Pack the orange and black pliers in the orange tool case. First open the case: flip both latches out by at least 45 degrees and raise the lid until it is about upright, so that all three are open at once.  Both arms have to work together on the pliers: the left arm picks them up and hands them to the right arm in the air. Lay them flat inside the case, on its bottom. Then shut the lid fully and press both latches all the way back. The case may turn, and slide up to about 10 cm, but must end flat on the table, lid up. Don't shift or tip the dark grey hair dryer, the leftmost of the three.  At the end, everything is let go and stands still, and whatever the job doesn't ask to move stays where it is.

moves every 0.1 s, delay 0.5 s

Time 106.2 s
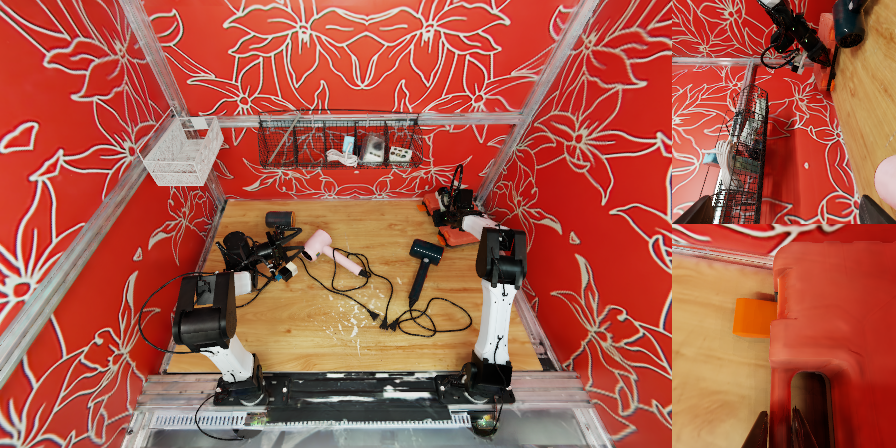C549 R601712445485571568598502520012 L473669383590501543500600499085

R500500502500501500514
R502500502501501501508
R500499503
R498498504502499502500
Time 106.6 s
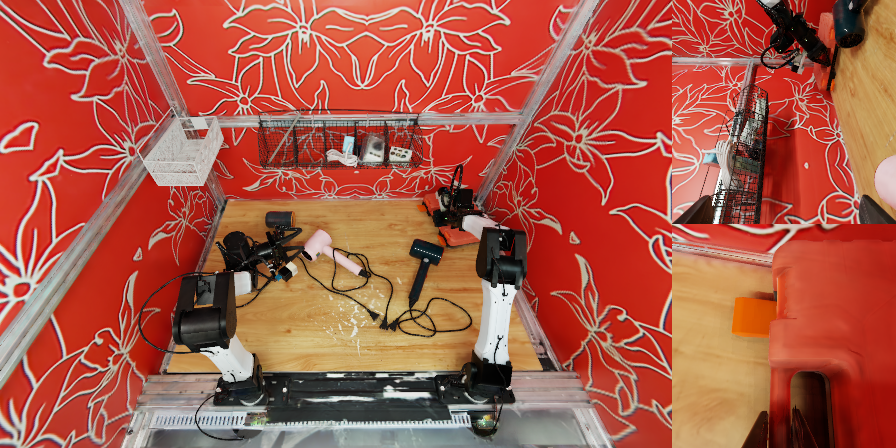C549 R601712444485572568598501520012 L473669383590501543500600499085

R497491504502499502500
R497484504503499502500
R497477505503499502500
R497471506504498502500
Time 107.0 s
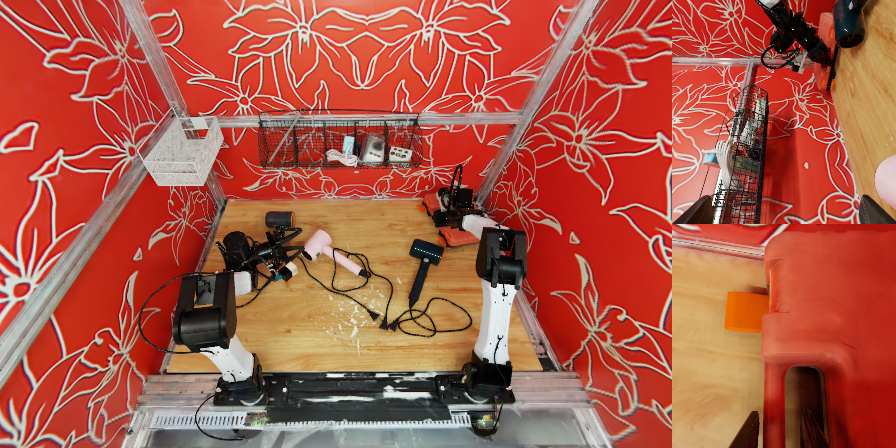C549 R602713444488573567598500518022 L473669383590501543500600499085

R497464508505498502500
R496459510507498503500
R496462511508498502500
R495469512509498502500
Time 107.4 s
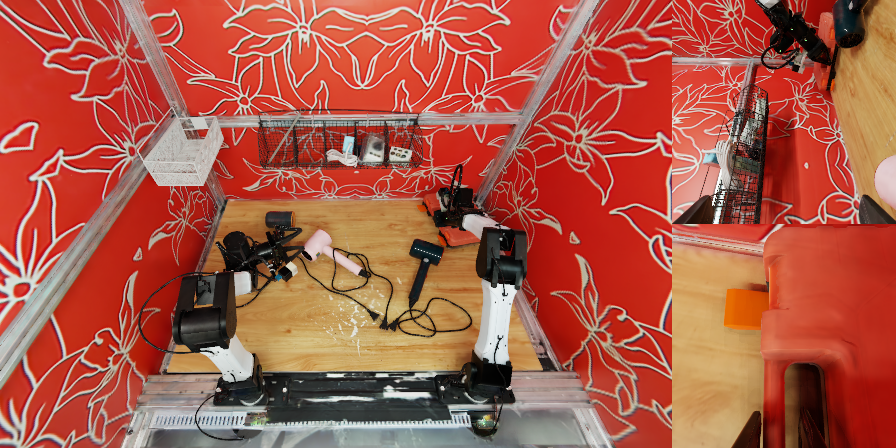C549 R603713443488575565598500518020 L473669383590501543500600499085

R493477511508497503500
R490484511507496503500
R490485511507496503500
R490484512508496503500
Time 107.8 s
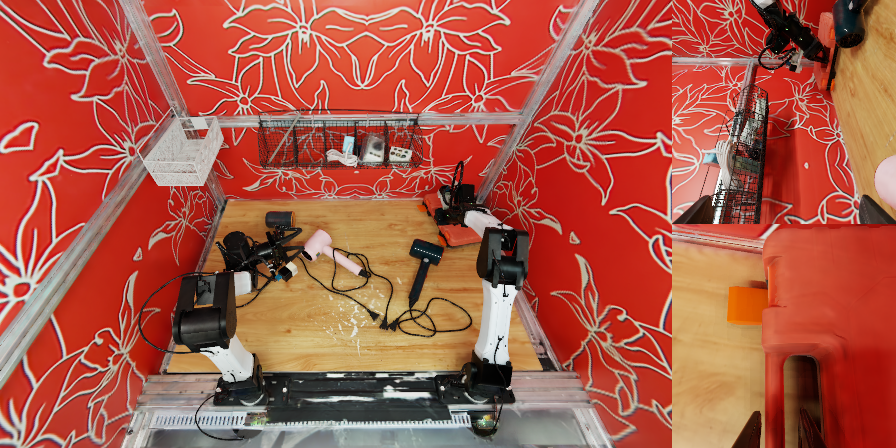C549 R603709442489577563599500517020 L473669383590501543500600499085

R490485512508496503500
R492486510507497503500
R495489508505498502500
R497492505504499501500
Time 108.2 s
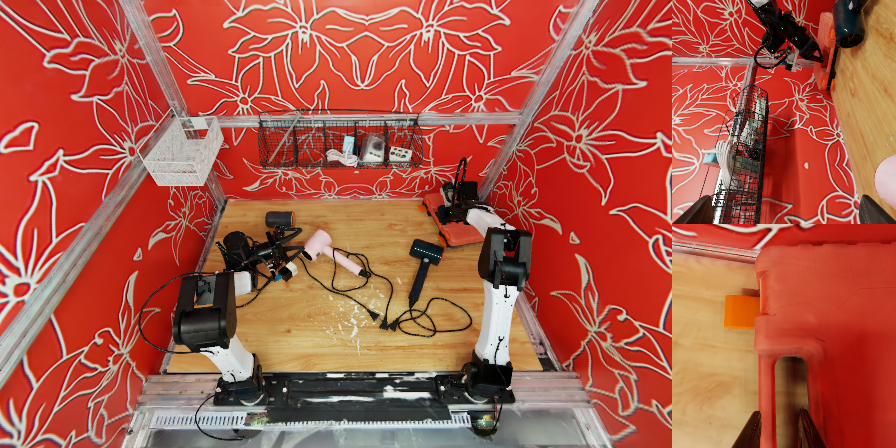C549 R605706442491577563599499516020 L473669383590501543500600499085

R499495502
hold
R500502498
R500506497
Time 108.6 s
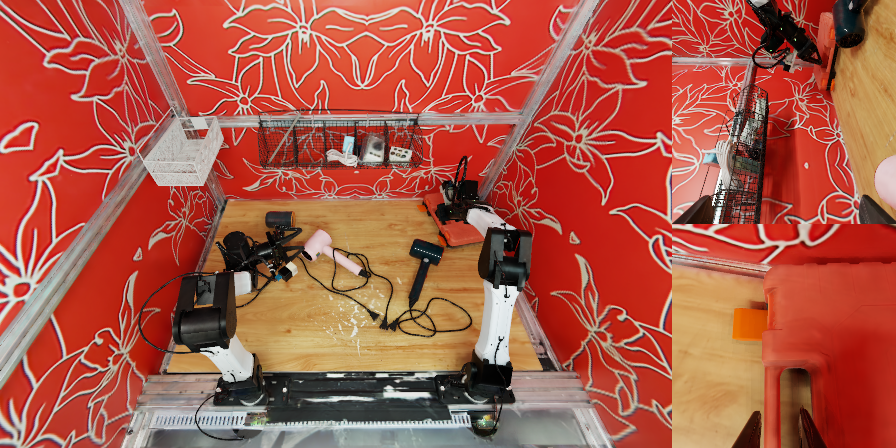C549 R603704444487574566598501518020 L473669383590501543500600499085

R500507496
R501507496
R500507497
R501505498
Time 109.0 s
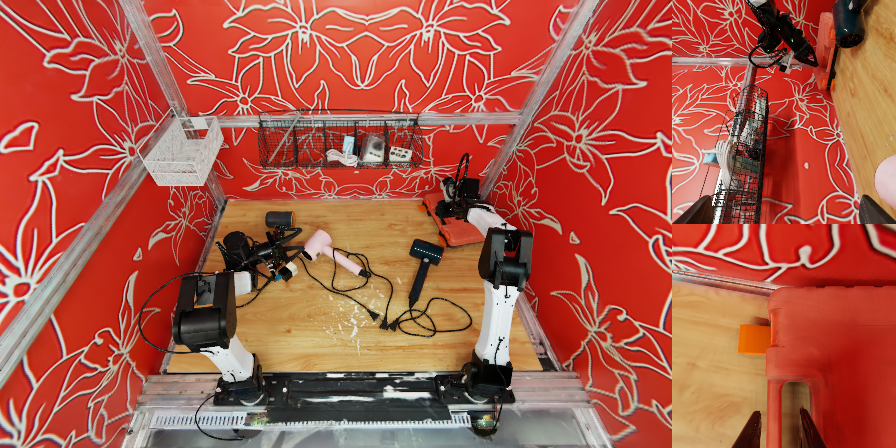C549 R603700446486571570598501519020 L473669383590501543500600499085

R500503498
R501503498
R501503499
hold
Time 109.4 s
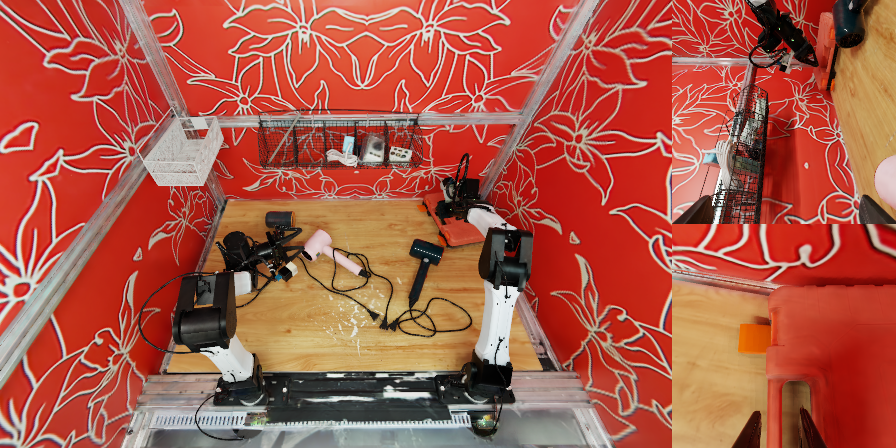C549 R603701445486571569598501519020 L473669383590501543500600499085

hold
R501497500500500492540
R501494500502500484540
R501490500503499478540
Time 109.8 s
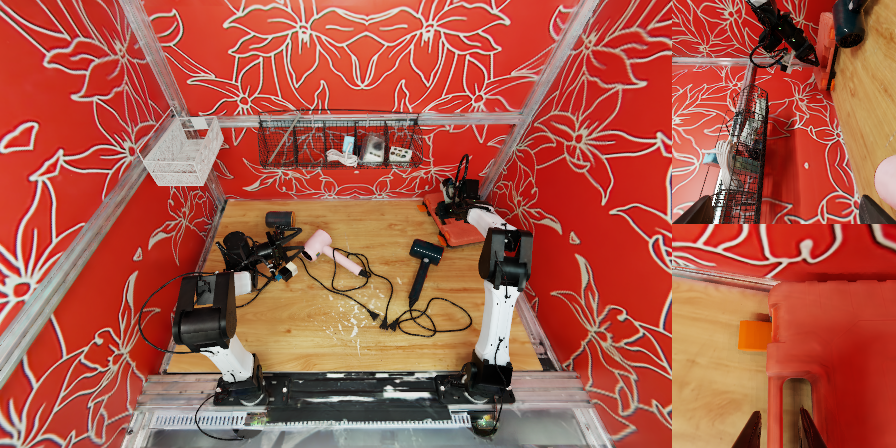C549 R603702445486571569598501519020 L473669383590501543500600499085

R498486501504498474535
R498483506506497473525
R500483508507498472508
R497489514507498474500
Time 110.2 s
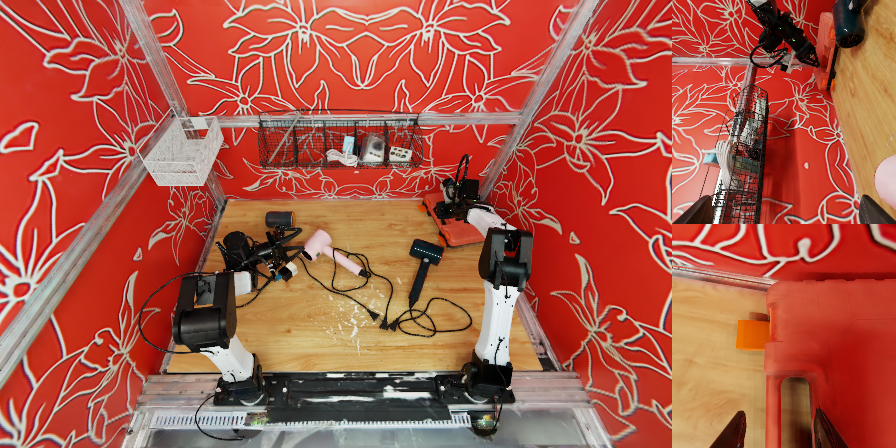C549 R603702445489572569598499517049 L473669383590501543500600499085

R494493518506499475500
R489497524506499477500
R486502528505499478500
R486511530504499479500
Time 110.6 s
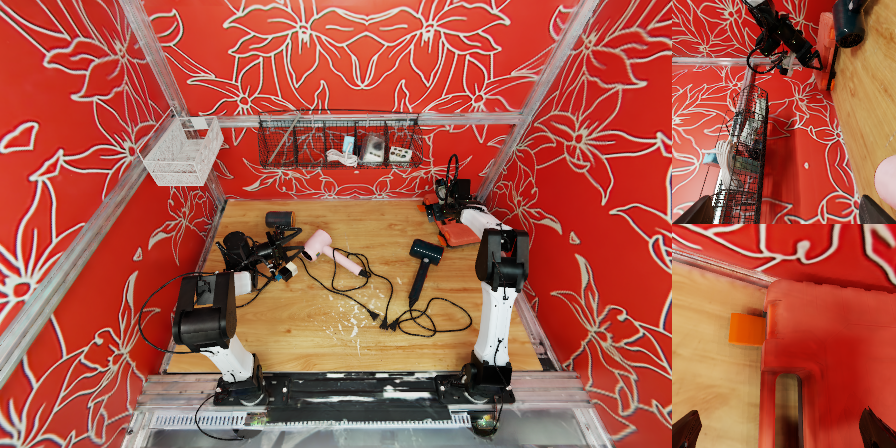C549 R602700444503572570595477519093 L473669383590501543500600499085

R486520528502500480500
R487522526501501480500
R486519526502501480500
R490519521502501483500
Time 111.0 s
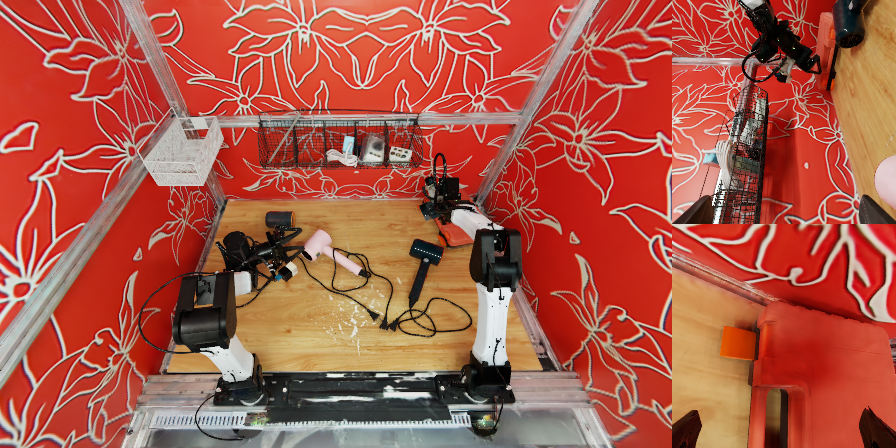C549 R598696448516565574588456519093 L473669383590501543500600499085

R495522515502500487500
R501527510501501491500
R505530508501501494500
R506531506500501496500
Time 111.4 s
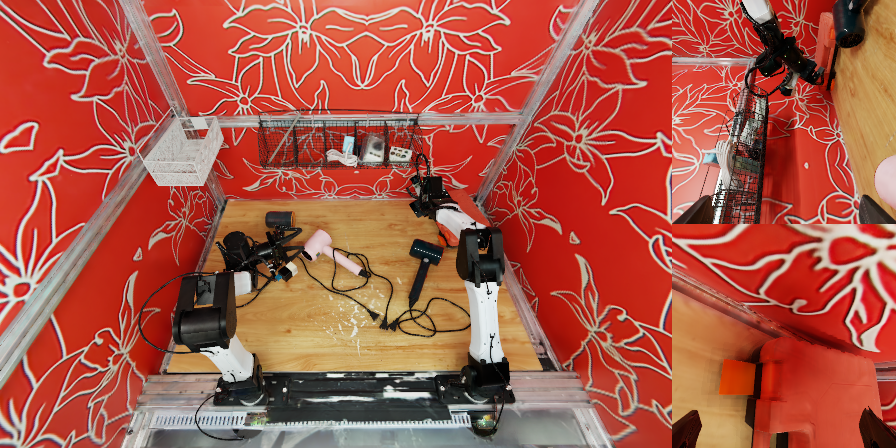C549 R593698456526559577578440519093 L473669383590501543500600499085

R507531505499500497500
R509532504
R508533503498500498500
R511533502498500498500
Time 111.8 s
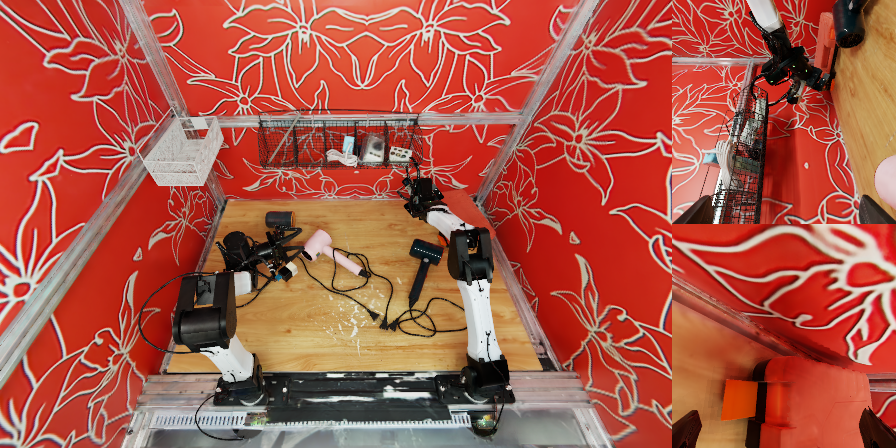C549 R590701460532554578571432518093 L473669383590501543500600499085

R512531502497500498500
R512528503497499498500
R511525504498499499500
R510524504
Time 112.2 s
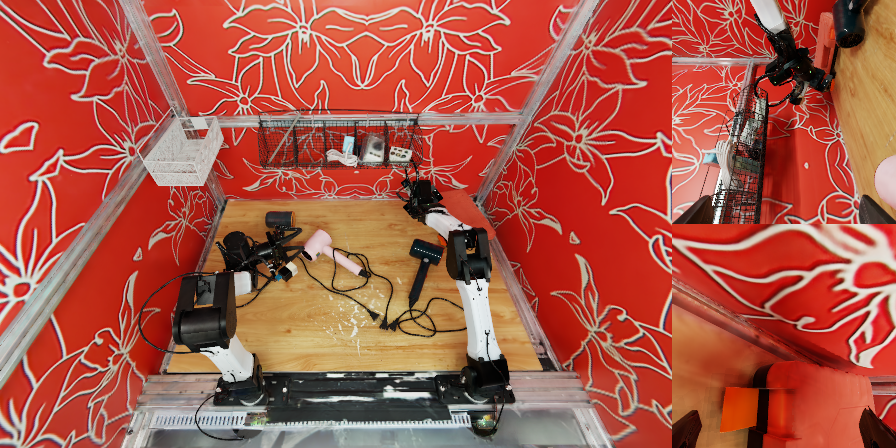C549 R591703461532552579570431516093 L473669383590501543500600499085

R510522505
R506523504
R506523504498498499500
R506522504498498499500
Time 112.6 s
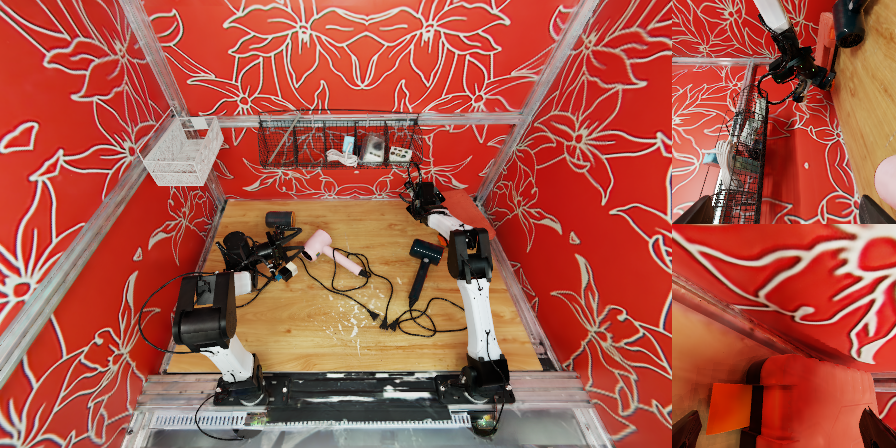C549 R594705461534552578570430516093 L473669383590501543500600499085

R506521505
R507521505
R508521505
R506519505
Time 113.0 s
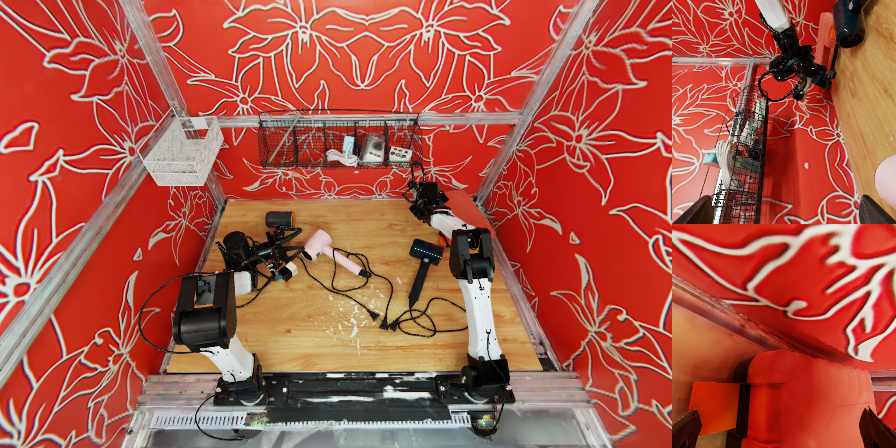C549 R597706461534552579570431516093 L473669383590501543500600499085

R504517506
R502516506
R500516506
R500517505
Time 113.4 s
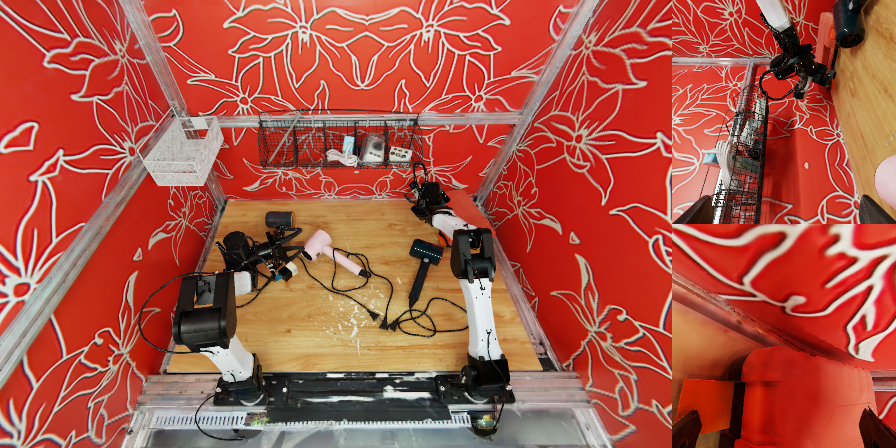C549 R599706462534552578570431516093 L473669383590501543500600499085

R500517505
R500516503
R501510501
R501510499
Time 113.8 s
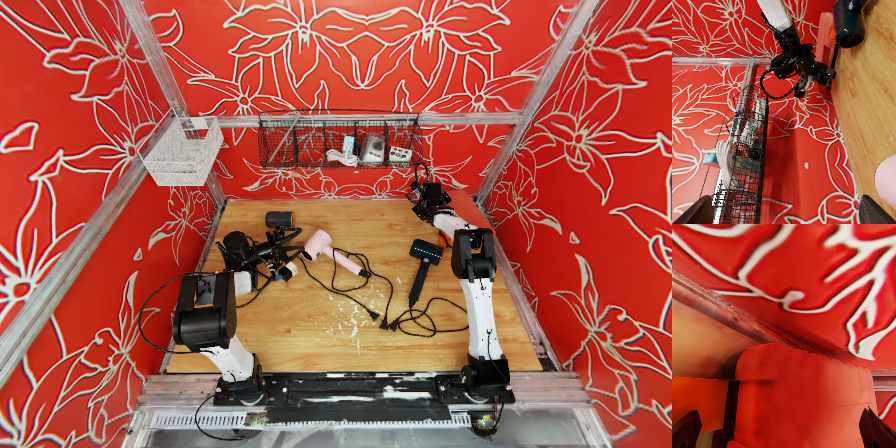C549 R601707462533553578570431517093 L473669383590501543500600499085

R501509498
R500509497497500500500
R500509497497500500500
R500509497497500500500
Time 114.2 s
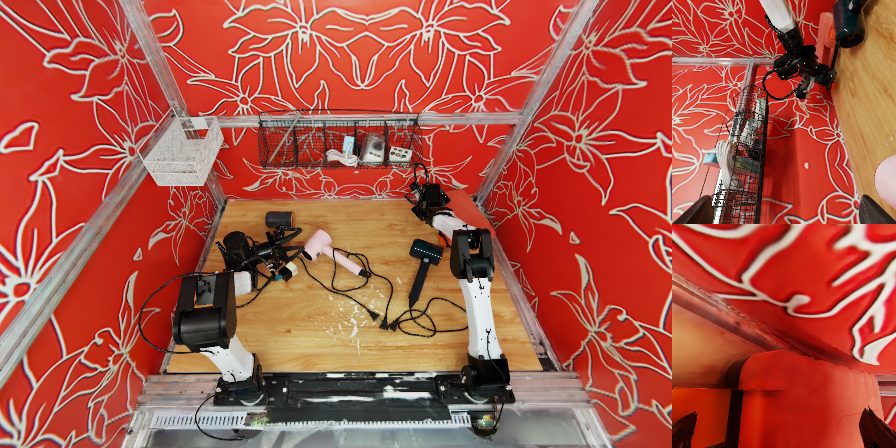C549 R600709463533551579570430516093 L473669383590501543500600499085

R500509497497500500500
R500509496497500500500
R500509496497500500500
R500508496497500500500
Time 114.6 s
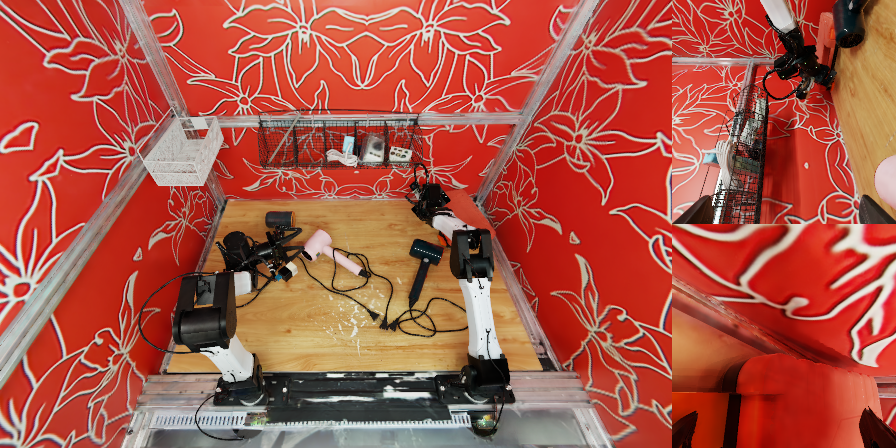C549 R600709464533551580570430516093 L473669383590501543500600499085

R500508496497500499500
R499502496497501500500
R498495495497502500500
R497489495497502500500
R496484494497503500500
R492483494498503500500
R485482494
R479481494
R473482494
R471486494
R469490495
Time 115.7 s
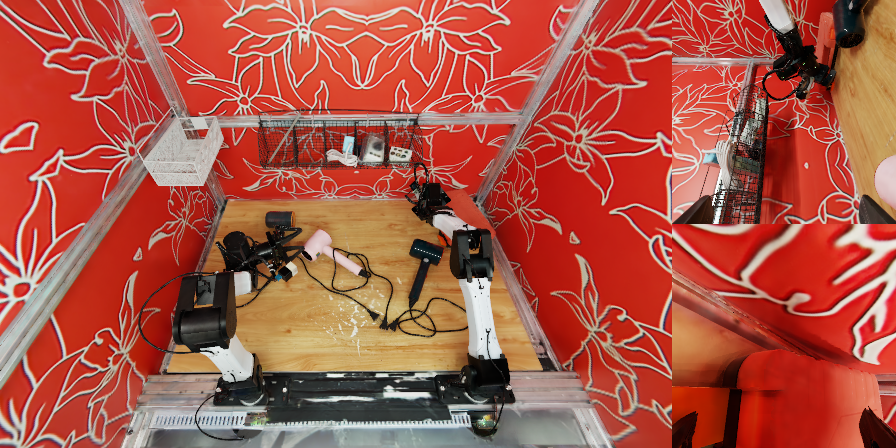C549 R601709463534553578570430518093 L473669383590501543500600499085

R472494495502498502500
R474498496501497503500
R478501496501497503500
R479501497501496503500
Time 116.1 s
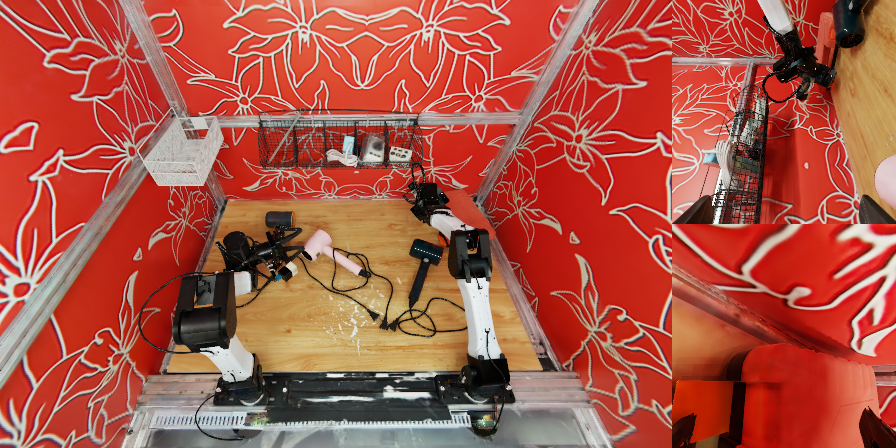C549 R600708462538553576568429515093 L473669383590501543500600499085

R481501498500496503500
R483500498500496503500
R485500499500497503500
R486502499500497503500
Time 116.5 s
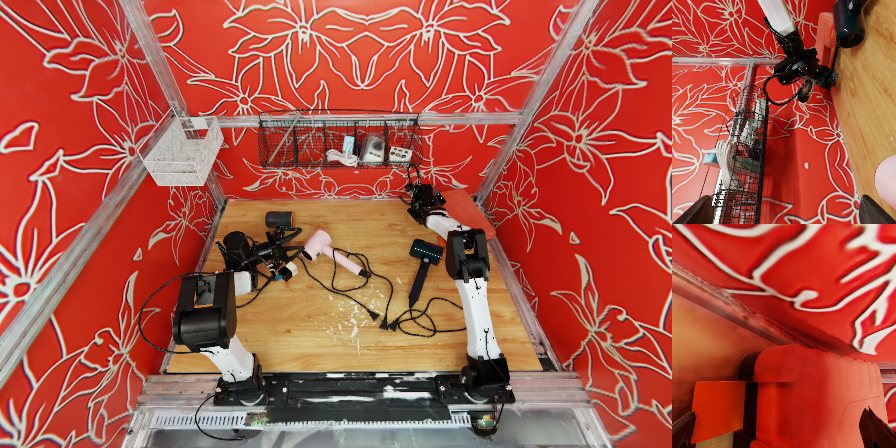C549 R597709461540552576568428514093 L473669383590501543500600499085

R488503499500496503500
R488503499500496503500
R488503499500496503500
R491500499
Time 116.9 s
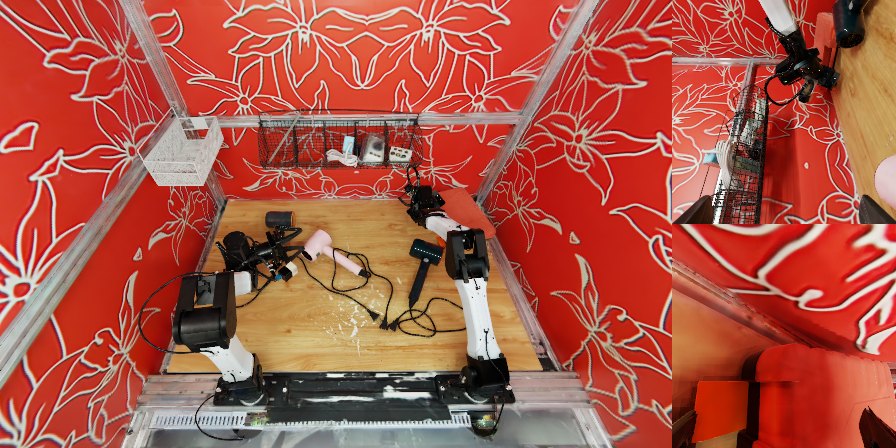C549 R597710461540551576568428513093 L473669383590501543500600499085

R491500499
R491500499
R491500499
R492500499
R492500499
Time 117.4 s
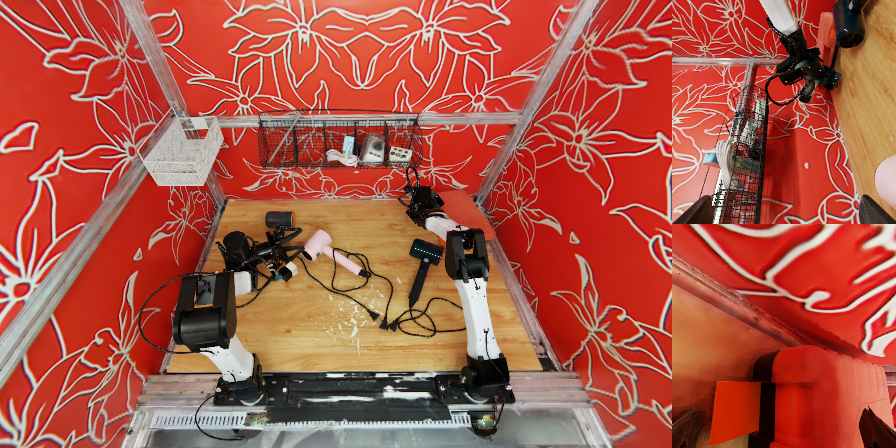C549 R596711461538552577568429514093 L473669383590501543500600499085

R492500498
R492500498
R493500498
R493500499
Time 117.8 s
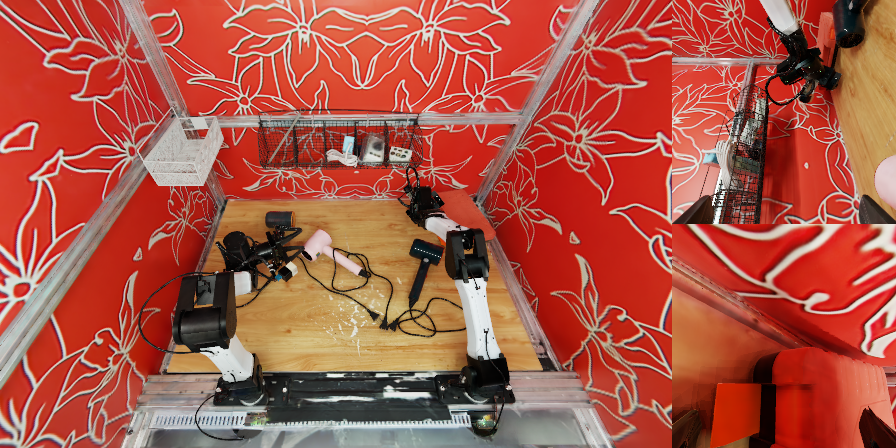C549 R595711461538551577569429514093 L473669383590501543500600499085

R494500499
R494499499
R494498499
R495498500
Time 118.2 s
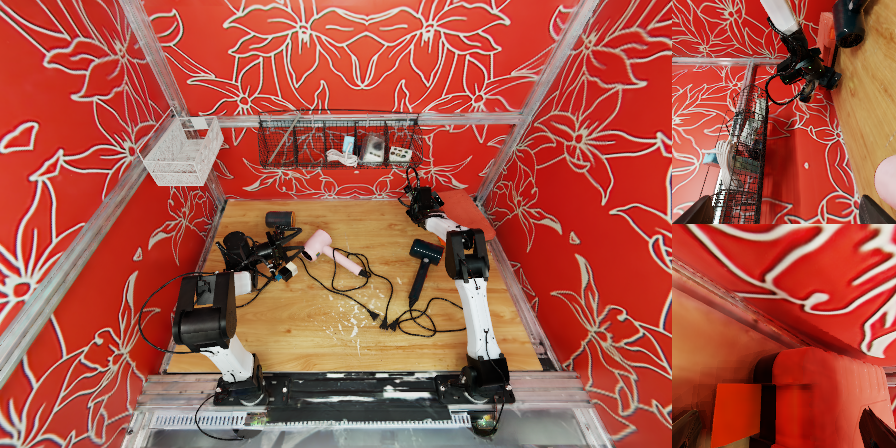C549 R595711461537551578569429513093 L473669383590501543500600499085

R498498500
R501498500
R503498500
R503498500
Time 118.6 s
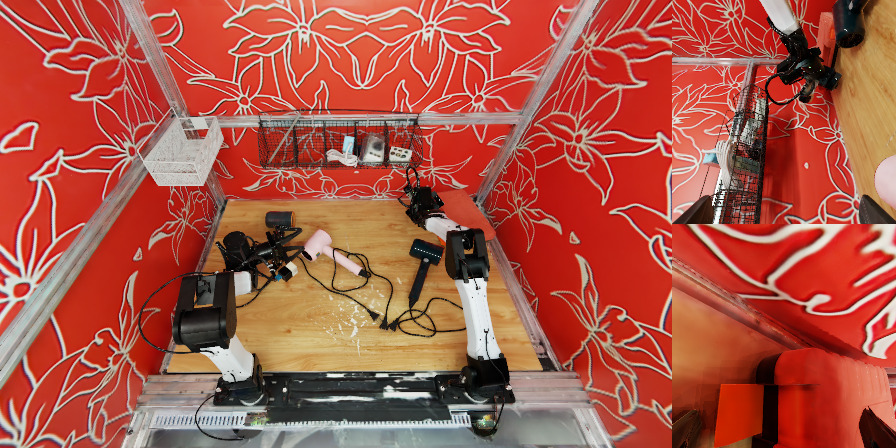C549 R595711461536551578569429514093 L473669383590501543500600499085

R503498500
R502498500
R502498500
R502498500
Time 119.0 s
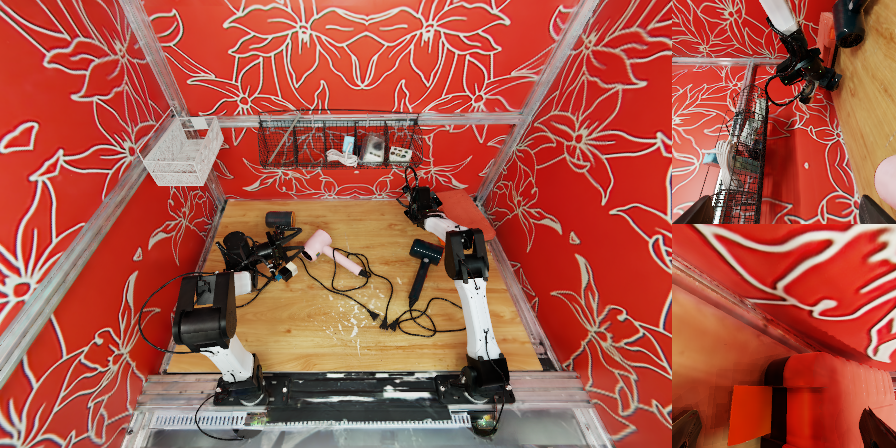C549 R593711461535552578570430515093 L473669383590501543500600499085

R502498500
R502498500
R505499500
R508499501
R510499502
R512500502
R515500502
R517500503
R519500503
R519500504
R521500503
R524501503500502498500
R526501503501503497500
R529501504501504497500
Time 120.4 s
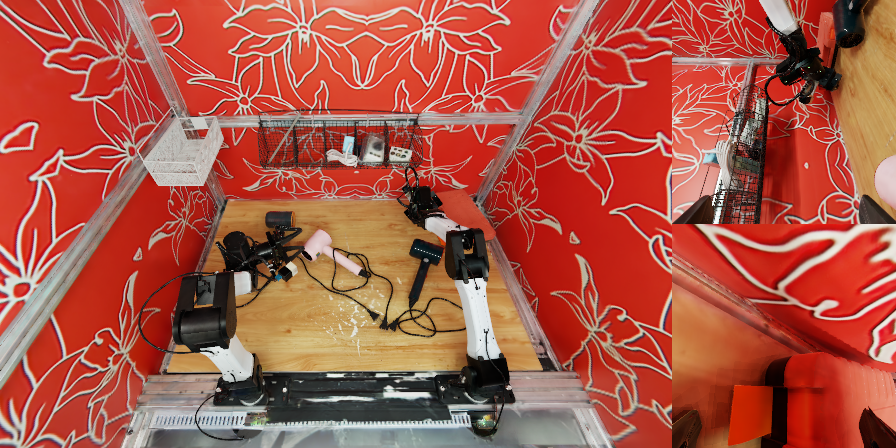C549 R593711461534553578570431517093 L473669383590501543500600499085

R528500503501504497500
R528500503501504496500
R526500503502505496500
R526500503502505496500
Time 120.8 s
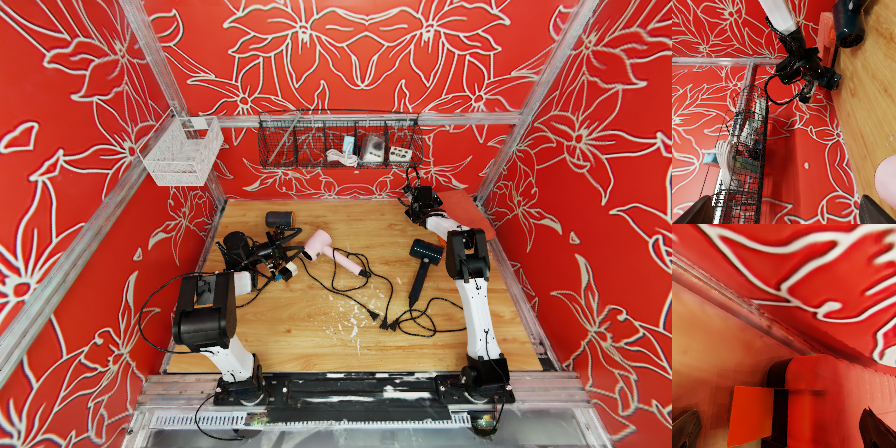C549 R593711462531554578571432519093 L473669383590501543500600499085

R526500503502505496500
R526500503502505496500
R523500503503505496500
R516500503503504497500
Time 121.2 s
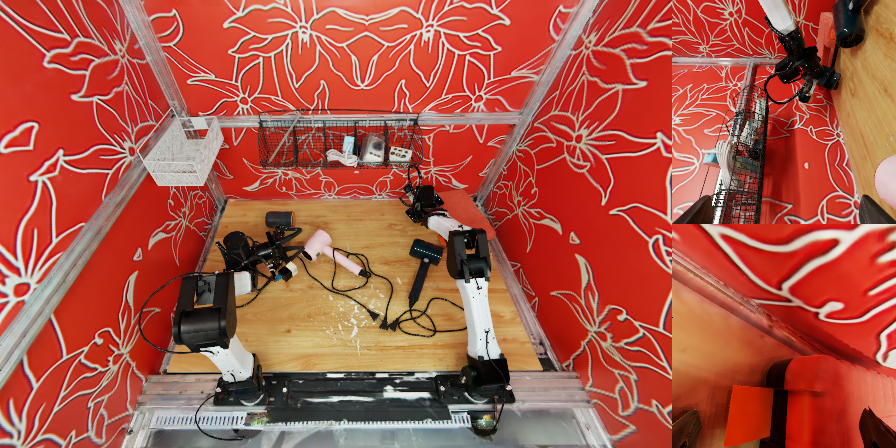C549 R594711462529555578571433521093 L473669383590501543500600499085

R508500503503503498500
R507501502502503498500
R506501502502503499500
R505501501
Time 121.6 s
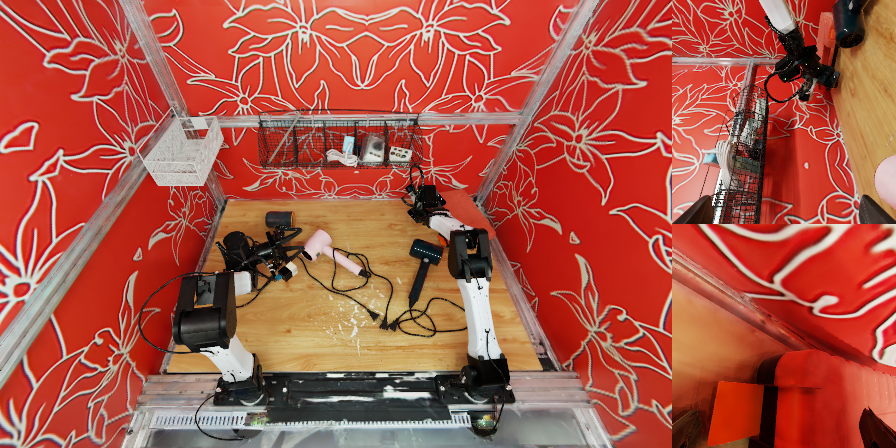C549 R597711462531555577571432520093 L473669383590501543500600499085

R503501500
R502501500
R502501500
R502501499
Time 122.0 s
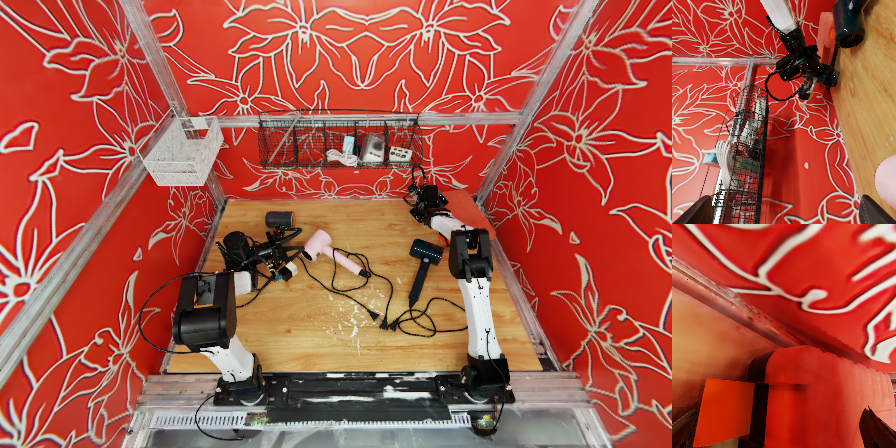C549 R599711462533553578570431518093 L473669383590501543500600499085

R501501499
R501502499
R501501499
hold
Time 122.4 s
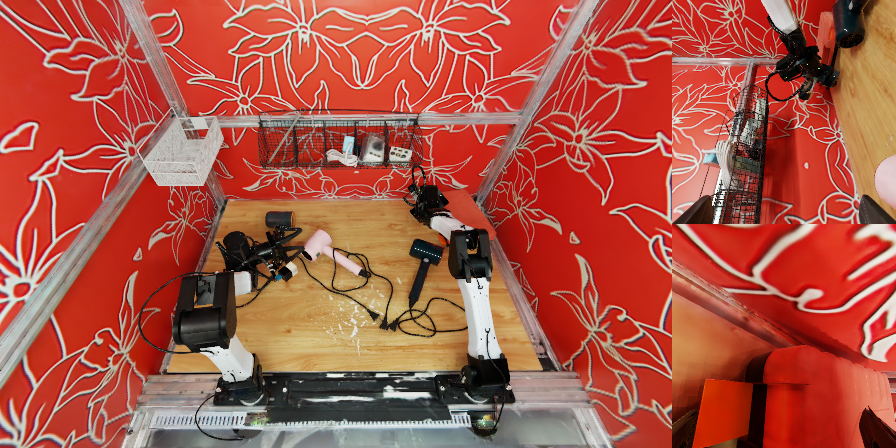C549 R599711463534552578570430516093 L473669383590501543500600499085

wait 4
R502499499
R502497500
R503495500
R504493500
R505490500
R506488500
R507486501
R508484501
R508481501
R508479502
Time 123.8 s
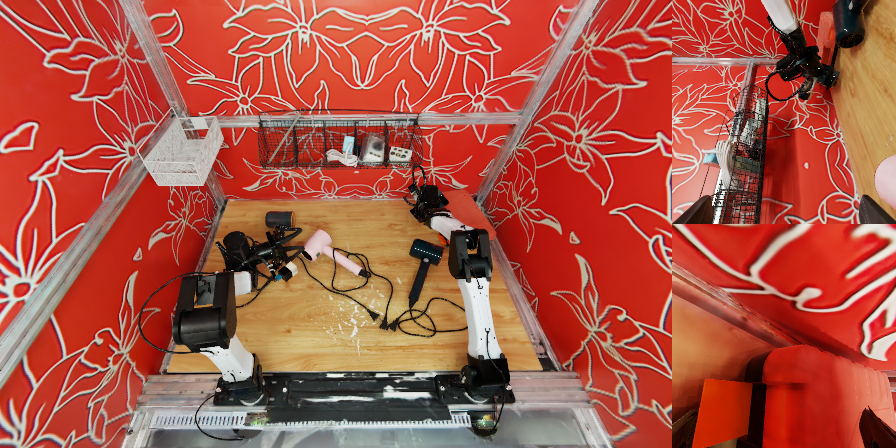C549 R600711463535552578570430516093 L473669383590501543500600499085

R506479502
R504479503
R503479503502499498500
R502479503503499498500
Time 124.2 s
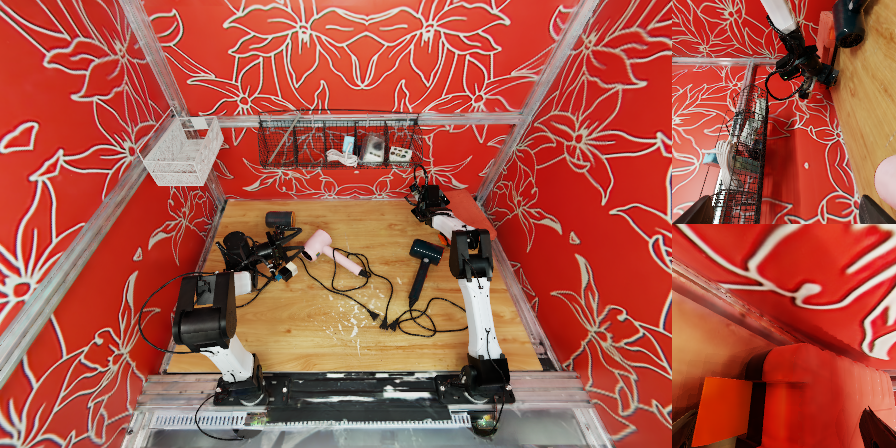C549 R601711463534554577571431517094 L473669383590501543500600499085

R502479504503499498500
R502479504503499498500
R502479503503499498500
R501479504503500499500
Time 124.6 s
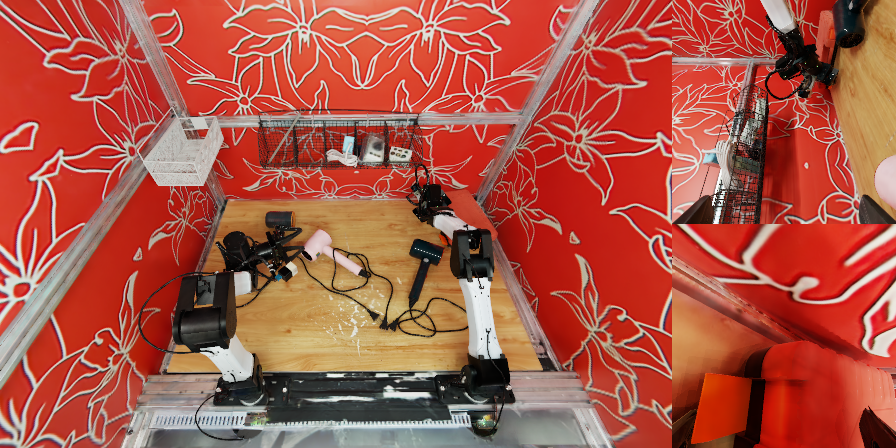C549 R602711462534555576571432518094 L473669383590501543500600499085

R500480504504500499500
R499480504504500500500
R497481505505500500500
R496481505505500501500
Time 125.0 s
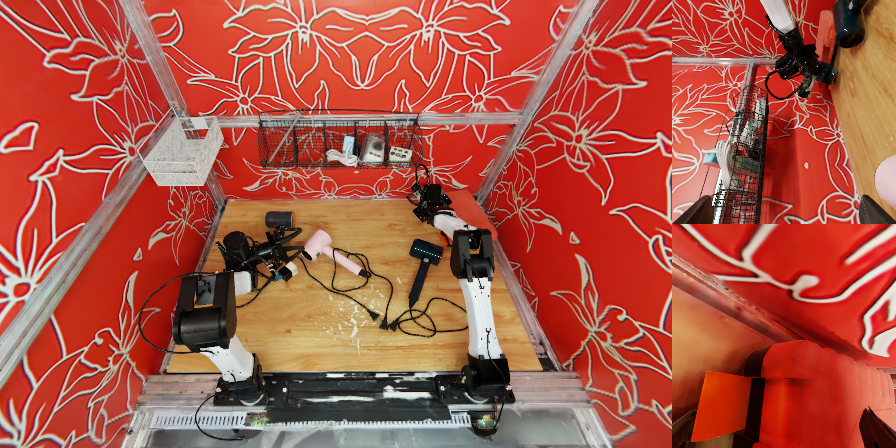C549 R603711462534556576570431519094 L473669383590501543500600499085

R496482505505500501500
R497482505505500501500
R496483505505500501500
R496484505505500501500
